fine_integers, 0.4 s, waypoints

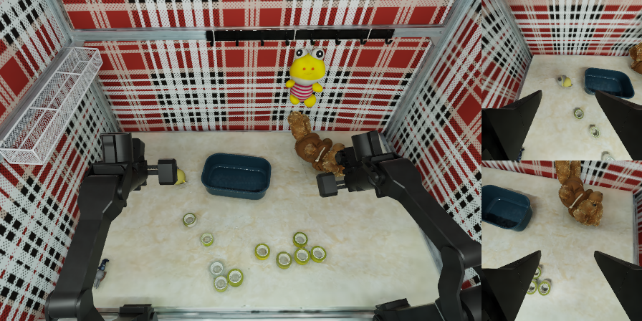R 354 -231 206, 52 10 -85, 19 -98 0, 86. L 351 307 286, 75 1 -66, 2 -100 0, 86. Camera -122 55 877, 64 0 -77, -1 -100 -1
35386,-23085,20558,-29570,-2862,-8484,8582,35069,30669,28643,-28549,-253,-13005,8600

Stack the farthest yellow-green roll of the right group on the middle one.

27400,-12748,7492,-30157,-8703,1,8600,35058,30668,28665,-28545,-254,-13014,8600
